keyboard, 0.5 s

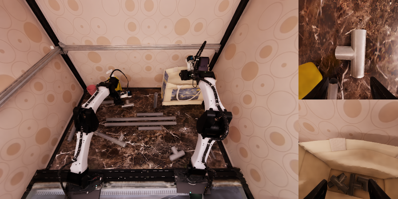R 257 487 647, -19 54 82, 97 0 23, 65. L -220 714 578, 26 93 27, 21 22 -95, 66. Camera 795, 0 77 64, 100 -1 0

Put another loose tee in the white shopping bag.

R> a3 r16 s30 k2 q2 j2 L> a2 f27 s2 k2
